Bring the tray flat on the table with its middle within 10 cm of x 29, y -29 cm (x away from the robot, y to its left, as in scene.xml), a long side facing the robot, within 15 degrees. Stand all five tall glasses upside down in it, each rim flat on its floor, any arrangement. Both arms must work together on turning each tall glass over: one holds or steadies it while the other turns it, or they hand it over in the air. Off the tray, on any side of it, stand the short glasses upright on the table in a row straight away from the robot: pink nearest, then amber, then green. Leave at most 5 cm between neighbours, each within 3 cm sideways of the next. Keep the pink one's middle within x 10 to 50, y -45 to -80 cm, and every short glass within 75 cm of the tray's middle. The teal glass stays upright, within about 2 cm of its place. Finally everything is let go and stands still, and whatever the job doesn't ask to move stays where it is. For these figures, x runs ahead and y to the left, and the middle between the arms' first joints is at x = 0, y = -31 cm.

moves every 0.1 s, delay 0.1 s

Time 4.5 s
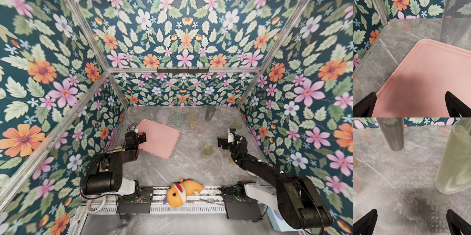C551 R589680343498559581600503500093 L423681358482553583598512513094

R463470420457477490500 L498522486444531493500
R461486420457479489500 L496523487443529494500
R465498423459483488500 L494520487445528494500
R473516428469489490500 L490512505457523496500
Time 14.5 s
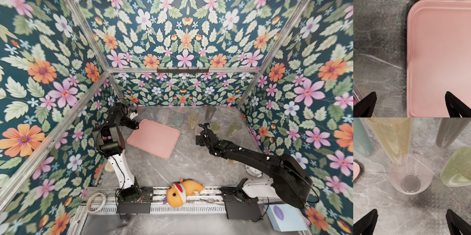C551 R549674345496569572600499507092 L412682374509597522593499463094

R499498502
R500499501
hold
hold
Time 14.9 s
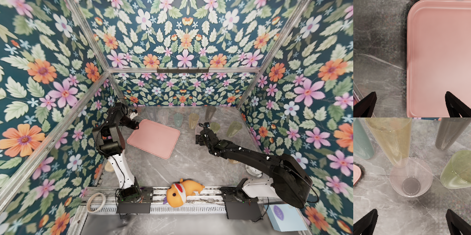C551 R548673346496568573600499507092 L412682374509597522593499463094

hold
R494504515501499502500 L499512511503501501460
R488507530504497504500 L498525522505501501460
R488517538503497504500 L498537518503501501470
R489523537502496503500 L499543509500501500490
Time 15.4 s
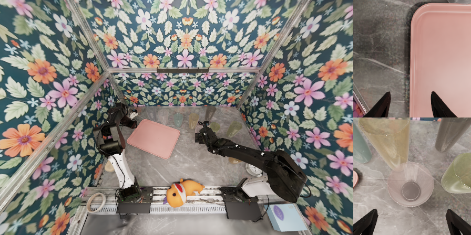C551 R548676351496567574600500505092 L411686377509596525593501463052

R491524533501496502500 L502533500499501500495
R491523530501496501500 L503524495498500499500
R493520524501497501500 L503513496
R494517518500497500500 L503509497
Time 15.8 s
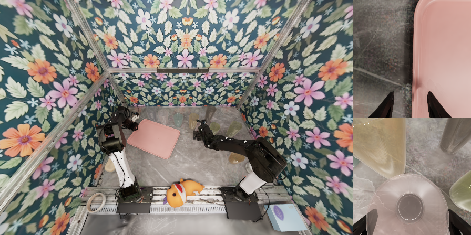C551 R548687362497568573600500504092 L410695378509597524593500463045

R495510509500497500500 L503508497
R496505503500497499500 L503508496
R496501500500496500473 L503508495
R496502499499497500473 L504508495
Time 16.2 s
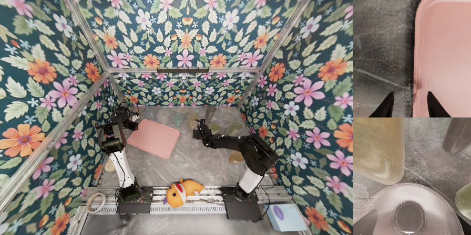C551 R548689365498568573600500504086 L410695378509597525593501463045

R499506495497497498485 L503507496
R502509491494498497487 L503505497
R510498486495502496487 L502502499
R518486482496507496487
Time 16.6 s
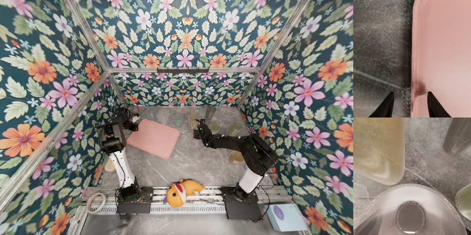C551 R548689365498568573600499504079 L411697377509597523593500463045

R533480463497517496490
R544474448499525498490
R552480433500532498490
R555490425500535498490
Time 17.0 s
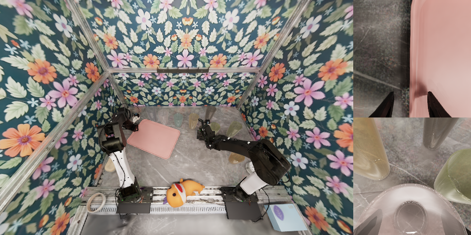C551 R556682356510569572599498488079 L411697377510597523593500463045

R555501426499536498490
R556506427500535497490
R549508438501530498490
R542509447502525498490
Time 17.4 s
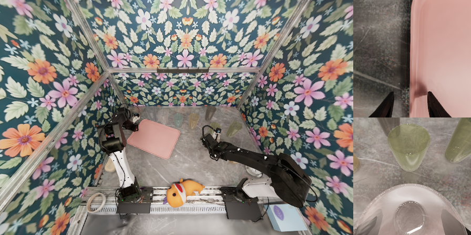C551 R567680337530569566591500458079 L411697377510597523593500463045

R533515460502518499490
R525521468502512500490
R522524474500507498490
R519522479498504496490
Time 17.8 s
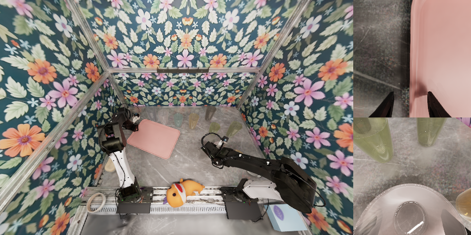C551 R576687325541569560582501443079 L411697377510597523593499463045

R513512488499502496490
R509507492500501496490
R508504493499500495490
R509504492499500495490
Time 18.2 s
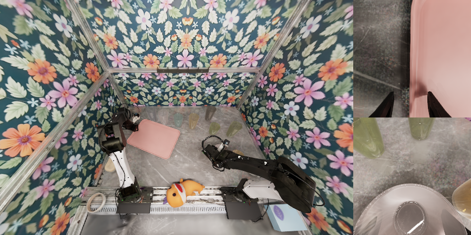C551 R577689324541569560581503441079 L411697377510597523593499463045

R509504491498500494490
R510504491498500494490
R509503492498500495490
R508503493498500496490
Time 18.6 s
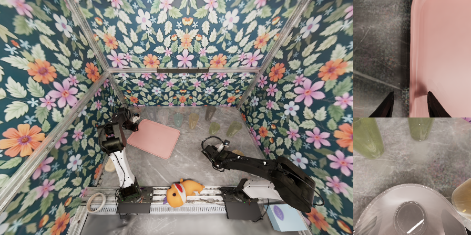C551 R577689323542568560581502441079 L411697377510597523593499463045

R505503495498500497490
R503503495497500498490
R503503496497500499490
R502503496
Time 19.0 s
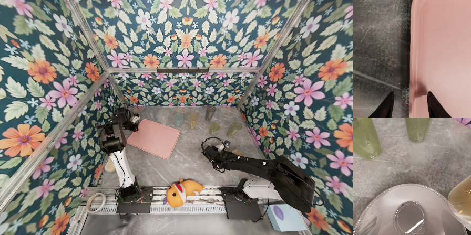C551 R578689323544566560580500441079 L411697377510597523593499463045

R501503497
R501503497
R501503497
R501502497
R501502498
R501502498
R500502498
R500502498
R500502498
R500502498
R499502498
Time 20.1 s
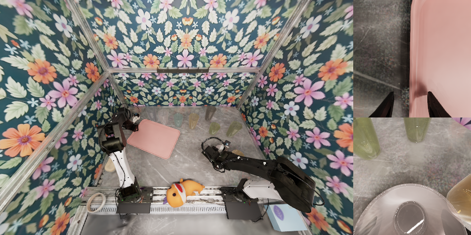C551 R579689322544567560580500441079 L411697377510597523593499463045

R499502499
hold
R500501499499499500515 L497500500499501500460
R499501499499499500515 L493501500498501499460
